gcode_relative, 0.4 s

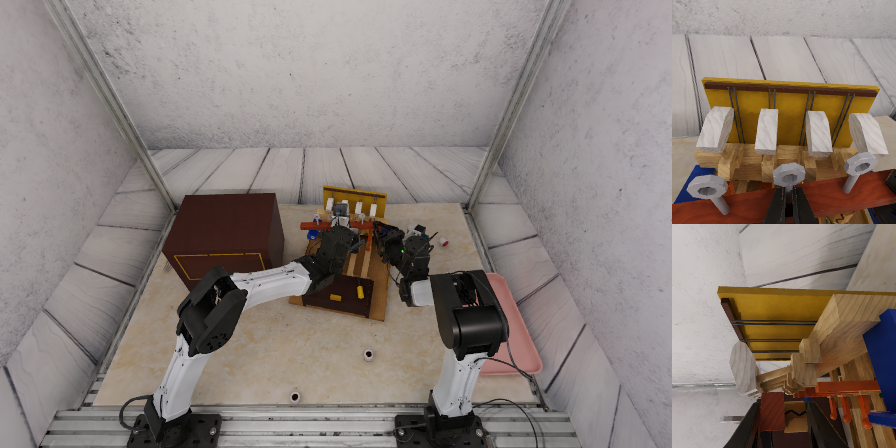R 484 -187 176, 89 46 -7, -5 -6 -100, 33. L 485 -96 196, 95 -21 -21, -20 -98 7, 4. Camera -129 -73 881, 67 1 -74, 0 -100 -1

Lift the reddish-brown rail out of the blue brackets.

T1 G91 G1 X0.3 Y0.1 Z0.8 A0.0 B0.0 C0.0 S32.8
T2 G91 G1 X0.0 Y0.0 Z0.0 A0.0 B0.0 C0.0 S0.0
